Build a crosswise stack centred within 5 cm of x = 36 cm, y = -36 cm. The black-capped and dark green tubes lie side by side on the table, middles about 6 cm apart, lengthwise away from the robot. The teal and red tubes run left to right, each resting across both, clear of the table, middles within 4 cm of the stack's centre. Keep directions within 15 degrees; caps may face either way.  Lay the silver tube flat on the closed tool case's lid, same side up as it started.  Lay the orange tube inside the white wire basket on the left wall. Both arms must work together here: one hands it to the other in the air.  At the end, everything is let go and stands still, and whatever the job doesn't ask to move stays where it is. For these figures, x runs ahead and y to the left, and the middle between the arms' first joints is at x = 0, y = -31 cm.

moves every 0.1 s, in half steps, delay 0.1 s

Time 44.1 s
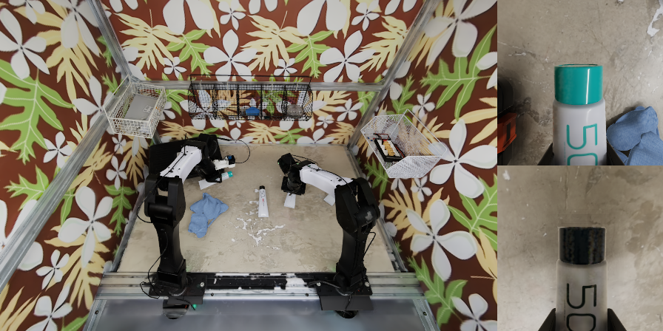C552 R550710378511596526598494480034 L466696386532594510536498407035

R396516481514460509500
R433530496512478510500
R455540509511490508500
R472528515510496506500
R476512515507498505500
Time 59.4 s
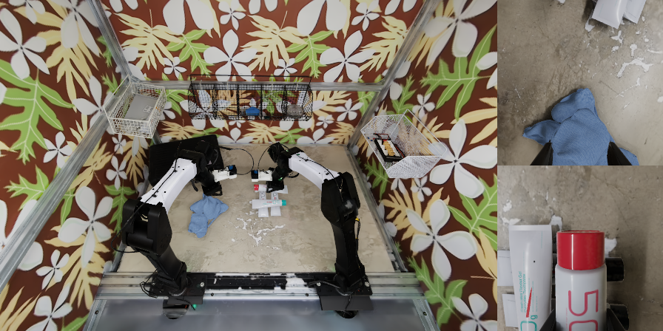C552 R522704379467594499499501600033 L469684363532594511536498407043

R500556496
R500550500
R502546504
R502536504
R503528501
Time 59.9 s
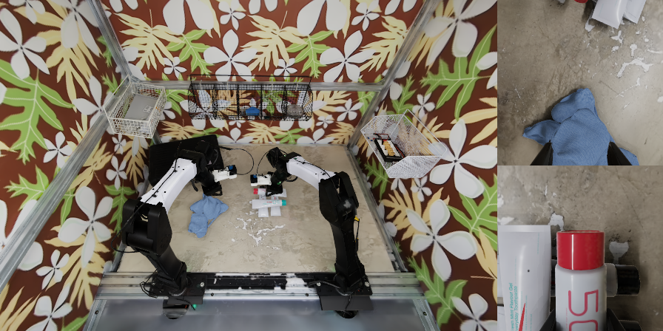C552 R521711378467594498498501600033 L469684363532594511536498407043

R503520501500502500514
R504514498500502500510
R508494498499502498506
R510476497
R514446497
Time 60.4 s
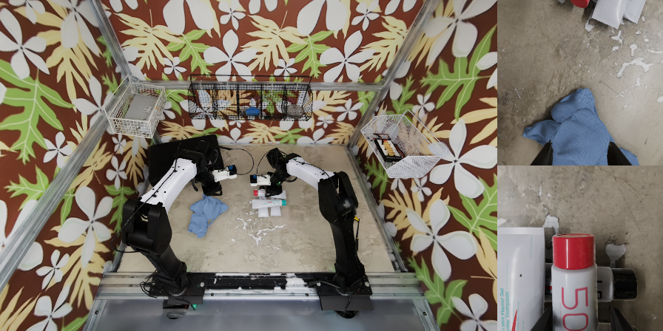C552 R521711379466594499498500600043 L469684363532594511536498407043

R517420498
R551412485500510500500
R584412466500516500500
R623422450500526500500
R644438444499532498500
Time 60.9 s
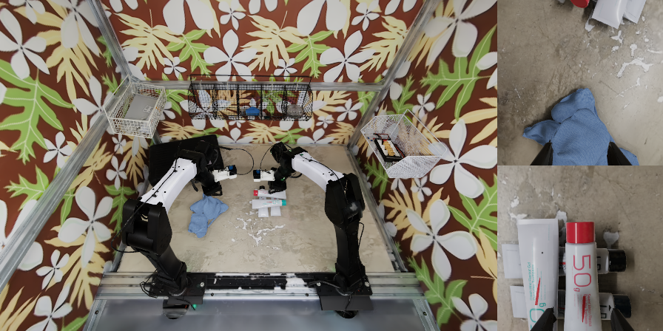C552 R529698376466594501503500600043 L469684363532594511536498407043

R642456443497532499500
R631466444497530499500
R602476454500524500500
R578482460500518500500
R543490474500510500500
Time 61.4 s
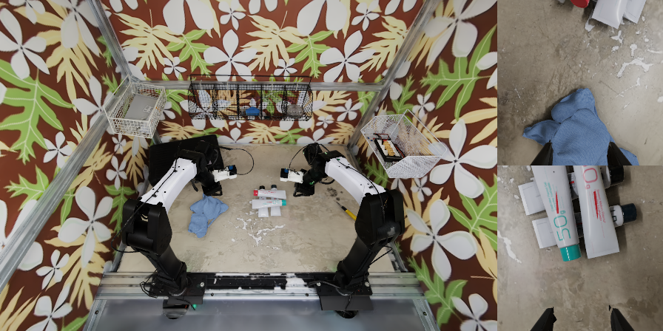C552 R554690368467594508522500597043 L469684363532594511536498407043

R522498482
R511502487
R510502488
R510502488
R510502488
R510500488
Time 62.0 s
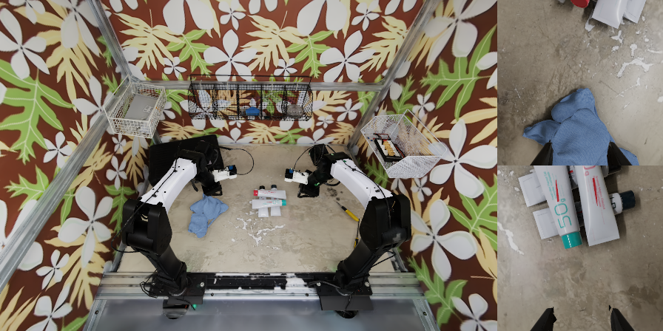C552 R555690367467594508524500597043 L469684363532594511536498407043

R506498495
R503496496
hold
hold
hold
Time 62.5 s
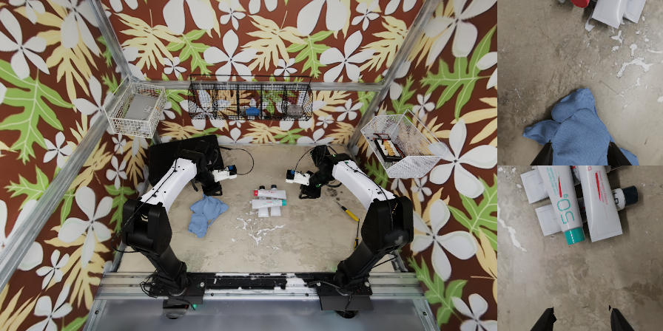C552 R556689365468594508524500597043 L469684363532594511536498407043

hold
hold
hold
hold
hold
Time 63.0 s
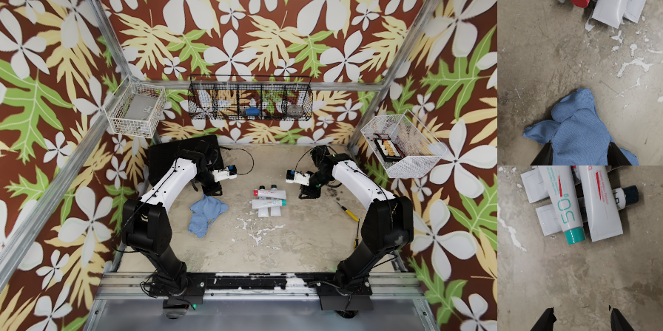C552 R556689365468594508524500597043 L469684363532594511536498407043

hold
hold
hold
hold
hold
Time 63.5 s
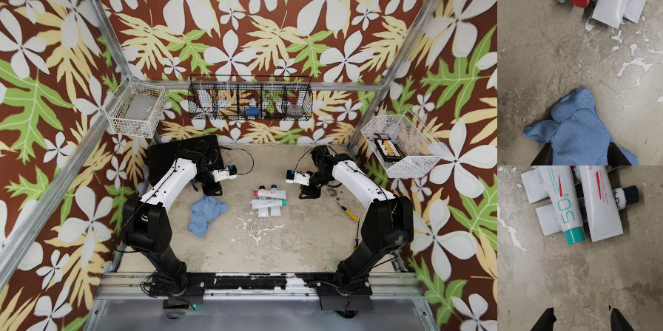C552 R556690365468594508524500597043 L469684363532594511536498407043

done
